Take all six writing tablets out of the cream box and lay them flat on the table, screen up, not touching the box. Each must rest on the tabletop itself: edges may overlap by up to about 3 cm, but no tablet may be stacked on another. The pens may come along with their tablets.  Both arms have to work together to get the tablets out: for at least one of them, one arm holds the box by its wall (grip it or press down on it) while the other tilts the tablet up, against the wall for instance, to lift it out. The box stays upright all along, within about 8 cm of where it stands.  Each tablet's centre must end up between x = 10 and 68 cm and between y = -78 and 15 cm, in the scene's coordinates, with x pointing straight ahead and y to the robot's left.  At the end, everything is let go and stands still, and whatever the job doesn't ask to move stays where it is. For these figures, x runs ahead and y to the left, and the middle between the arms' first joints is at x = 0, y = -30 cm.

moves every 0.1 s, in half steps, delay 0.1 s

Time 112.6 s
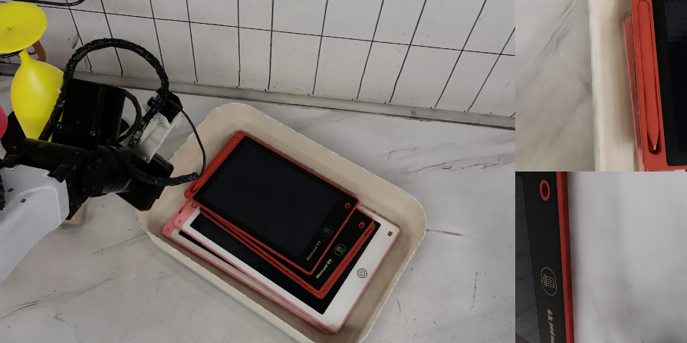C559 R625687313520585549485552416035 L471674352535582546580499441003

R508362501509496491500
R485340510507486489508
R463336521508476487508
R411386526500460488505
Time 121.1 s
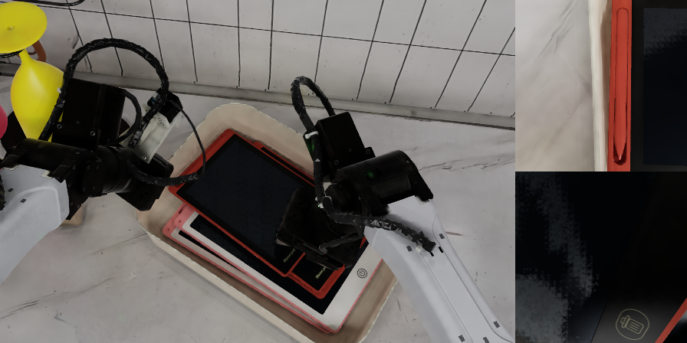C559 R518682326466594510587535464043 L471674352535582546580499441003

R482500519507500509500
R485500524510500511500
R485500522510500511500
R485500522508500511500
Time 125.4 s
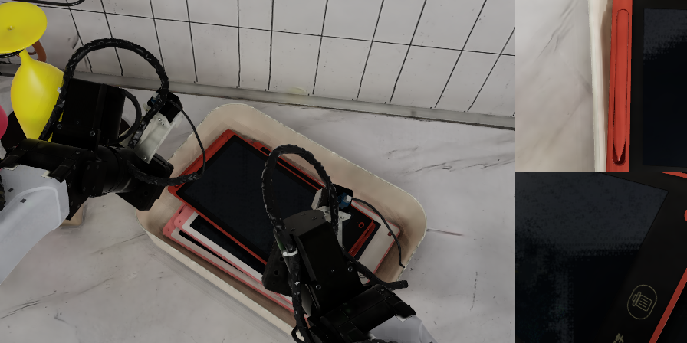C559 R517681325484575564591536481044 L471674352535582546580499441003

R479466523512538515500
R479466525512538516500
R479466523513536518500
R477466523513534522500
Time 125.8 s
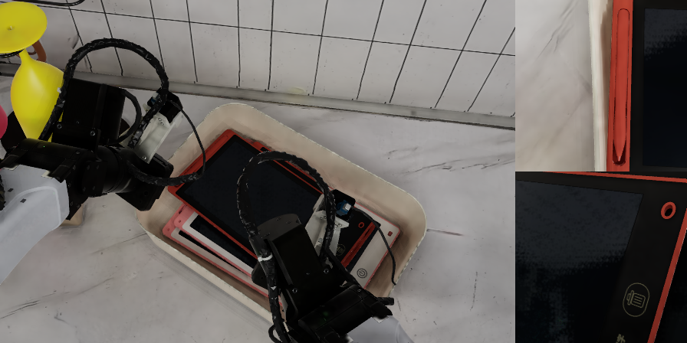C559 R517681325496575566587536465044 L471674352535582546580499441003

R475464524513532524500
R473462526516530526500
R471462526518526528500
R469460526520524528500
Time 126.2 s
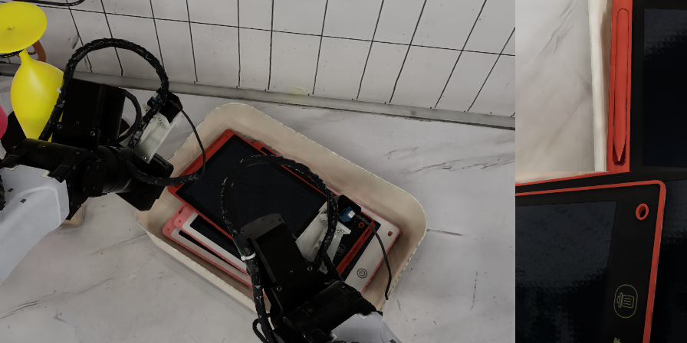C559 R517681326504574567579539452044 L471674352535582546580499441003

R471462524520518526500
R471464522517512524500
R474470520515506520500
R478474517514504516500
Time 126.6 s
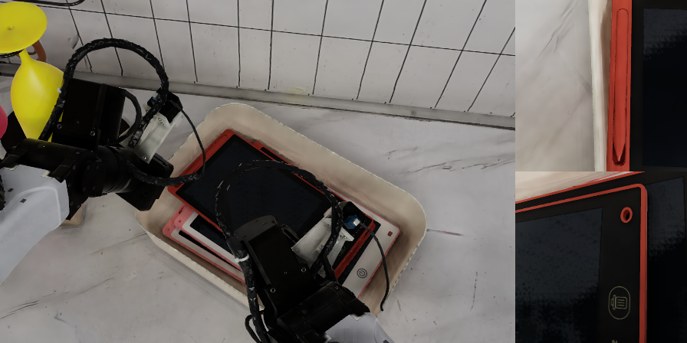C559 R518681326508572569572543446044 L471674352535582546580499441003

R478474517514502514500
R478474517514500514500
R476474515512500515500
R476474515512500515500
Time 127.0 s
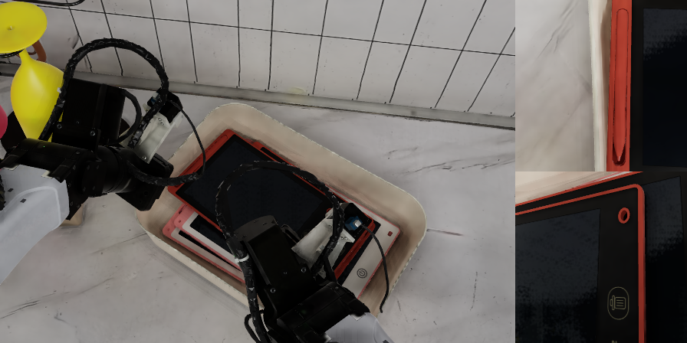C559 R518681326508572569571544445044 L471674352535582546580499441003

R478474517512500515500
R476474517512500513500
R478474517512498513500
R478474515512498513500
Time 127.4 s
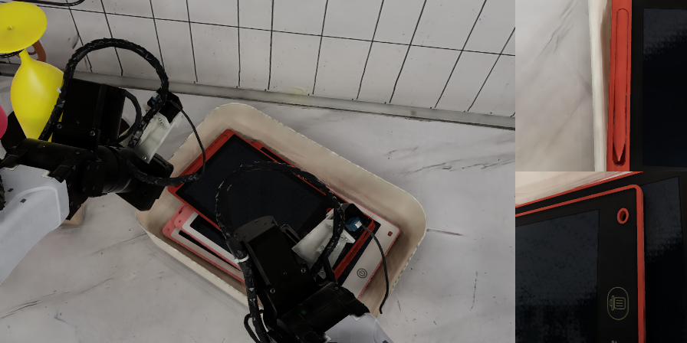C559 R518681326508572569570545445044 L471674352535582546580499441003

R478476515512498511500
R478476515512498511500
R478476515512498511500
R478476515512498511500
R478476515512498511500
R478476515510496511500
R478476515510496511500
R478476515510496511500
R478476513510496511500
R480478513509496509500
R480478513509496509500
R486494500497492508500
R494512487485490506500
R492514487475484509500
R492516485465478513500
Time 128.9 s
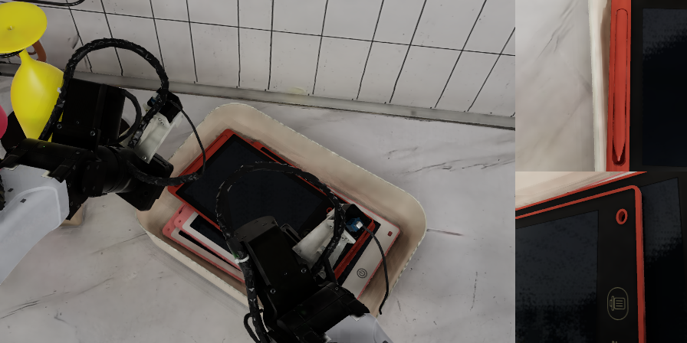C559 R518680327508572569570545444044 L471674352535582546580499441003

R492516485458472516500
R492518485456468514500
R492516485456466514500
R494516485456466514500
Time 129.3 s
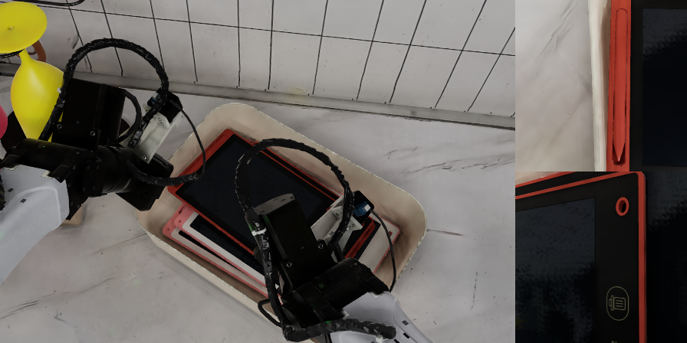C559 R518681327497582558570543443044 L471674352535582546580499441003

R496514486457468514500
R496514488460470516500
R498512488464470515500
R499512490466468515500
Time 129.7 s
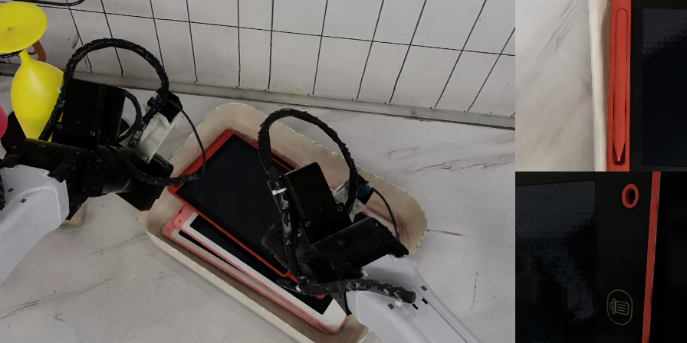C559 R518681327484590541573538444044 L471674352535582546580499441003

R499510490471466512500
R501510492473466512500
R499506496481466511500
R498504498487464510500
